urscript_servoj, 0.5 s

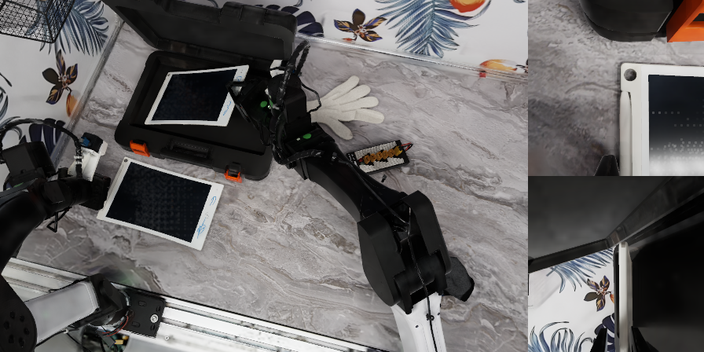R joints 41 139 104 17 -17 75, 486 170 125, 51 81 -30, -3 -33 -94, 17. L joints 36 78 30 -19 20 36, 247 419 19, 49 -5 -87, -7 -100 2, 0. Camera 93 9 752, 32 8 -94, 23 -97 0
servoj([0.7109, 2.4249, 1.8172, 0.2921, -0.2902, 1.3100]) # right
rq_move(207) # right
servoj([0.6310, 1.3679, 0.5312, -0.3308, 0.3486, 0.6310]) # left
rq_move(255) # left

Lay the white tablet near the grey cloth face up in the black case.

servoj([0.7196, 2.4800, 1.9589, -0.0601, -0.1867, 1.1313]) # right
rq_move(148) # right
servoj([0.6275, 1.4065, 0.5094, -0.2602, 0.3447, 0.6286]) # left
